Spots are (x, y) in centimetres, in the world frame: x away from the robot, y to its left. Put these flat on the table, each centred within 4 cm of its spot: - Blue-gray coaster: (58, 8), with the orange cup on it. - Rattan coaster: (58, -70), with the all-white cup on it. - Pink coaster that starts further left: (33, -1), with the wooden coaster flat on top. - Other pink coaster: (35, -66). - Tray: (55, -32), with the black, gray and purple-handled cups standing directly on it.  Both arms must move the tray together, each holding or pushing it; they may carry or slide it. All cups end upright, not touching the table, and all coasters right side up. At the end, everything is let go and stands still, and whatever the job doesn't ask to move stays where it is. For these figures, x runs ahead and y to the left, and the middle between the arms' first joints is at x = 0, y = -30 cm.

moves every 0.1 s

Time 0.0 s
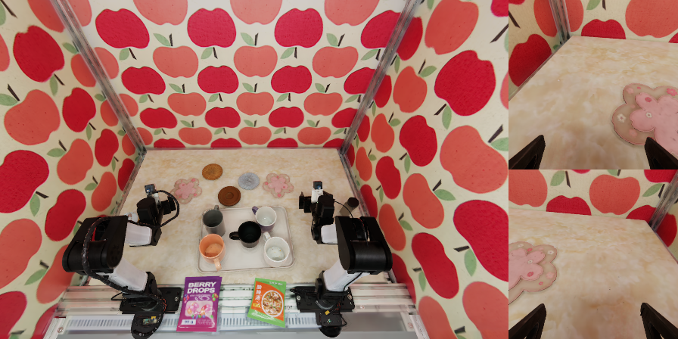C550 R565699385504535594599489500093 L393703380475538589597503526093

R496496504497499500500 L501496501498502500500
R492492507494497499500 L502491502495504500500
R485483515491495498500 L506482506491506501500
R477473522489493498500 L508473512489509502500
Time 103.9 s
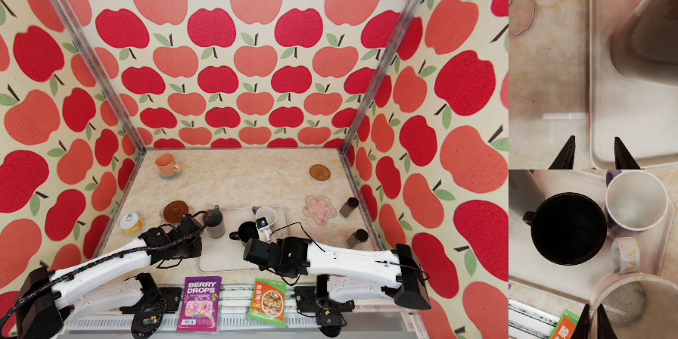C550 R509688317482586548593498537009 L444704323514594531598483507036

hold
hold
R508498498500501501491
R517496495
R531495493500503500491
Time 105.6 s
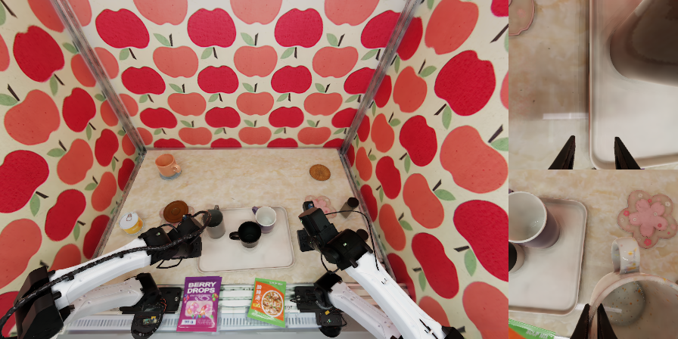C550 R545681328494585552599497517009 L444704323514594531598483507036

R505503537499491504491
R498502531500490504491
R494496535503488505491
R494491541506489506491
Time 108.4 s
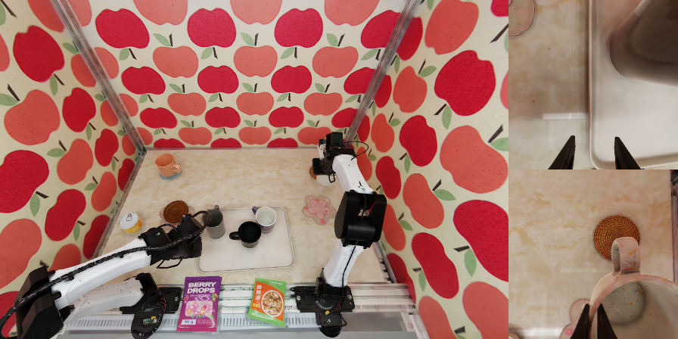C550 R572683405501588548600497503009 L444704323514594532598483507036

R503499549503501504491
R502500539504500504491
R502503536503501504491
R503504536501501505491
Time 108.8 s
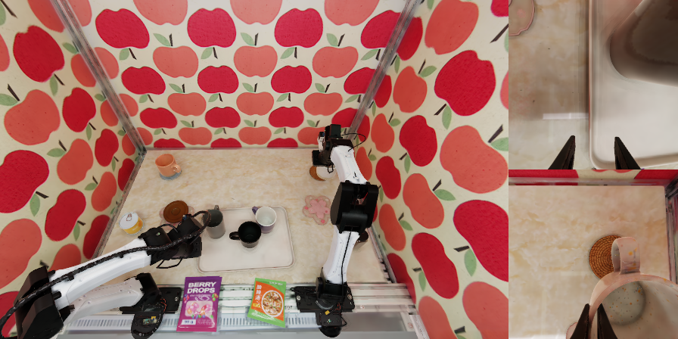C550 R574683416503587549600496501009 L444704323514594532598483507036

R504503543502502505491
R503509541503501505491
R501515531501501505491
R498523519500500505491
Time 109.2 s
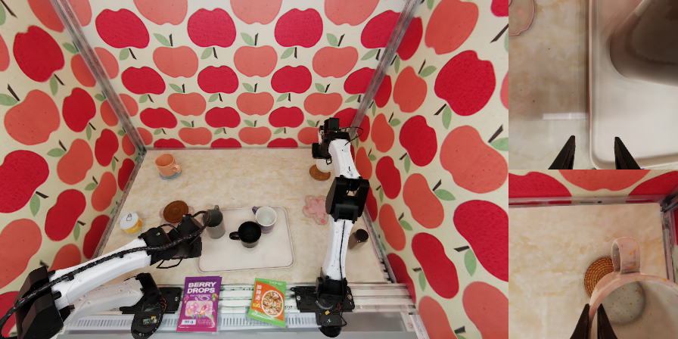C550 R576684427504587550600497498009 L444704323514594532598483507036

R497526513501499504491
R495520507501499504491
R495519508503499504491
R495516511505498504491
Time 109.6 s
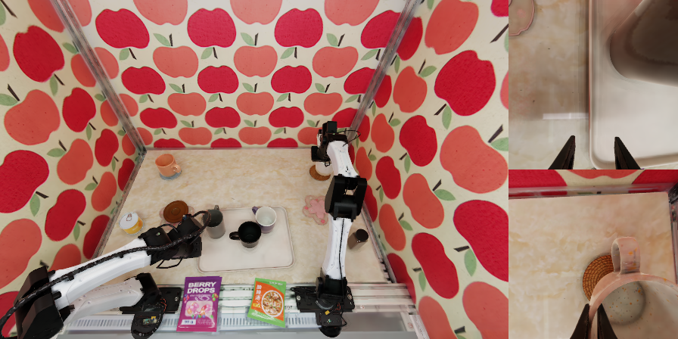C550 R577691428505589546600497497009 L444704323514594532598483507036

R495517511505498504491
R494512511505498504491
R495507512506498504491
R495507512507498504491
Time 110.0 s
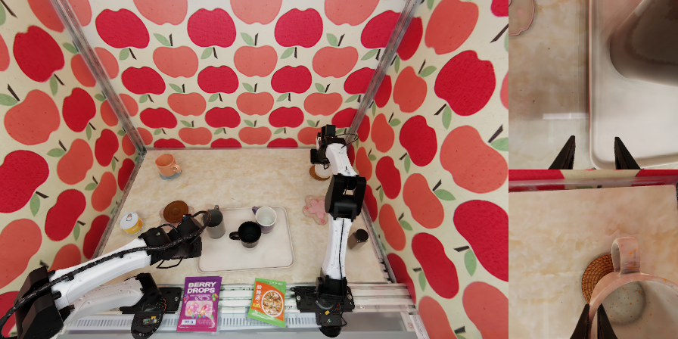C550 R577695428505589546600497496009 L444704323514594532598483507036

R494510510506498504491
R494510509505498504491
R494504510506498504491
R494504509505498504491
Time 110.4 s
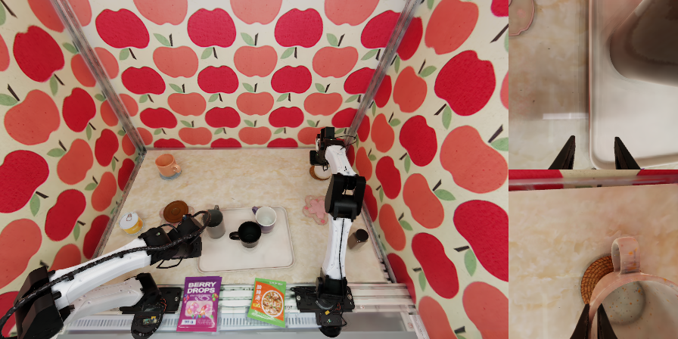C550 R577698429505588547600496496009 L444704323514594532598483507036

R494504507504498504491
R493504506504498504491
R493503506504498504491
R493504505503497505491
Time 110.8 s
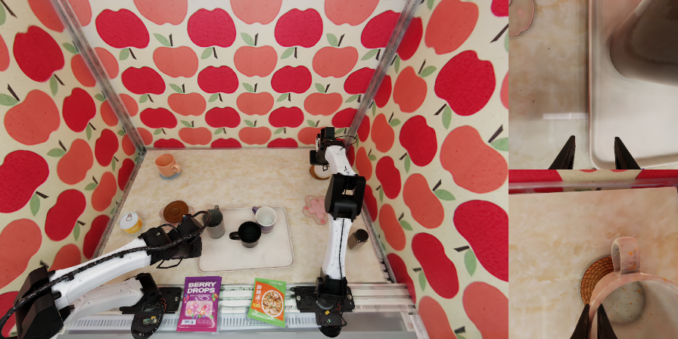C550 R577698429505587548600496496009 L444704323514594532598483507036

R493504504503497505491
R493504503502497505491
R494504501501498504491
R494504500500498503491
